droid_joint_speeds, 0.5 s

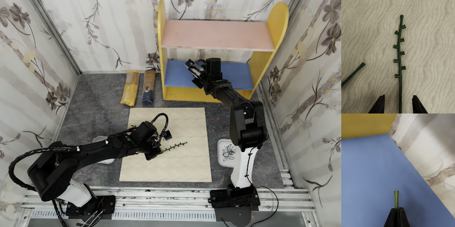R joints 7 115 88 -1 -13 -41, 578 -189 177, 81 34 -48, 57 -67 48, 4. L joints -48 91 48 -15 11 18, 224 7 52, 20 -50 -84, -94 -33 -3, 34. Camera -123 -50 894, 54 0 -84, -4 -100 -3

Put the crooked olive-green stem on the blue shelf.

[0.01, 0.01, -0.06, 0.05, 0.04, 0.04, 1.00, 0.02, 0.02, -0.05, 0.00, 0.04, 0.05, 0.64]
